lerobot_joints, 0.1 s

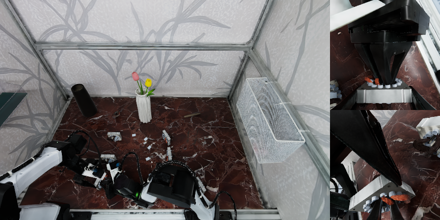R joints 74 119 45 54 4 42, 147 170 49, 31 88 -35, 62 -47 -63, 14. L joints -9 76 43 -63 32 103, 155 187 76, -19 -51 -84, -94 34 0, 67. Camera -102 -110 867, 64 -1 -76, 0 -100 1
{"right_j1.pos": 74.0, "right_j2.pos": 119.0, "right_j3.pos": 44.8, "right_j4.pos": 53.7, "right_j5.pos": 4.3, "right_j6.pos": 42.4, "right_grip.pos": 15, "left_j1.pos": -8.9, "left_j2.pos": 75.7, "left_j3.pos": 43.1, "left_j4.pos": -62.9, "left_j5.pos": 31.8, "left_j6.pos": 102.6, "left_grip.pos": 71}

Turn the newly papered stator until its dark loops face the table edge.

{"right_j1.pos": 73.9, "right_j2.pos": 119.1, "right_j3.pos": 44.8, "right_j4.pos": 53.7, "right_j5.pos": 4.2, "right_j6.pos": 42.4, "right_grip.pos": 15, "left_j1.pos": -8.9, "left_j2.pos": 75.7, "left_j3.pos": 43.1, "left_j4.pos": -62.9, "left_j5.pos": 31.8, "left_j6.pos": 102.6, "left_grip.pos": 28}
